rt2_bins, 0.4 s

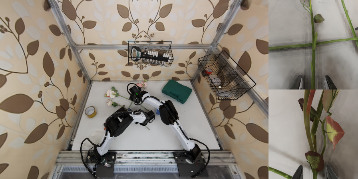R 486 87 22, 48 27 -83, -22 -88 -42, 30. L 327 85 19, 65 45 -61, 73 -59 33, 30. Camera -126 65 905, 64 1 -77, 0 -100 -1

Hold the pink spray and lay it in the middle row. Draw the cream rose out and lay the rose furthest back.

0 128 128 128 127 128 128 255 128 128 129 128 128 128 255
